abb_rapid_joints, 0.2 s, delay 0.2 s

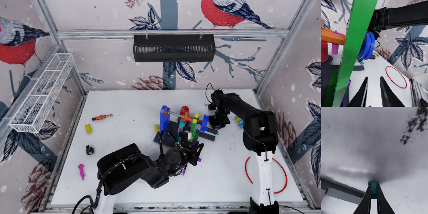R joints 9 133 106 -62 1 -1, 443 -235 18, 1 0 -100, 18 -98 0, 12. L joints -57 112 40 70 -7 -27, 279 -102 141, 64 -77 -6, -68 -59 44, 26. Camera -126 71 876, 65 0 -76, -1 -100 0
T_ROB_R: MoveAbsJ [9.2,132.6,105.9,-61.8,0.7,-1.4], vmax, fine, tool0;
T_ROB_R: g_MoveTo 11.6;
T_ROB_L: MoveAbsJ [-56.9,112.4,39.8,70.0,-7.5,-27.1], vmax, fine, tool0;
T_ROB_L: g_MoveTo 25.6;

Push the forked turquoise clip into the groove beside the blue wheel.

T_ROB_R: MoveAbsJ [8.9,131.5,105.0,-61.5,0.4,-1.6], vmax, fine, tool0;
T_ROB_R: g_MoveTo 6.1;
T_ROB_L: g_MoveTo 25.1;
